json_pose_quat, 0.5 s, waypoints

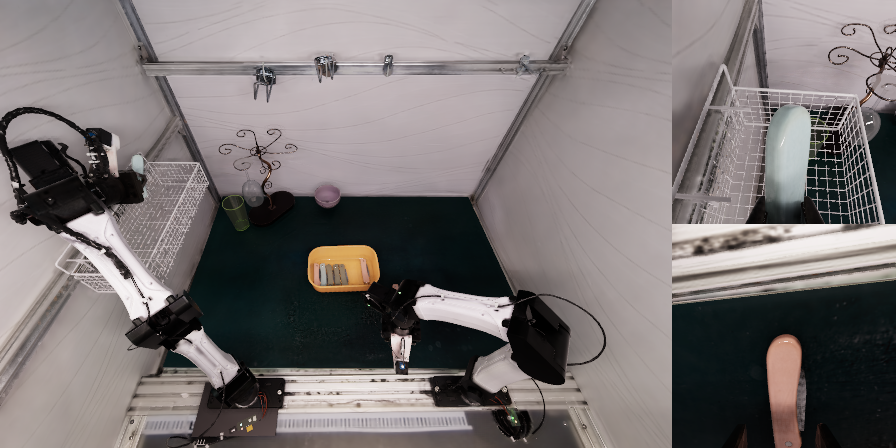R 127 -119 53, -7 -8 -99, 15 99 -9, 37. L 362 520 461, 88 4 -47, 5 -100 1, 18. Camera -124 68 879, 64 -1 -77, -1 -100 0
{"right": {"position": [0.127, -0.119, 0.053], "rotation": [0.030, -0.074, -0.996, 0.042], "gripper": 0.037}, "left": {"position": [0.362, 0.520, 0.461], "rotation": [0.008, -0.858, -0.022, -0.513], "gripper": 0.018}}

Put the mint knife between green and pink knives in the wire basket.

{"right": {"position": [0.126, -0.119, 0.053], "rotation": [0.031, -0.074, -0.996, 0.041], "gripper": 0.038}, "left": {"position": [0.379, 0.516, 0.383], "rotation": [-0.004, -0.921, -0.001, -0.390], "gripper": 0.014}}
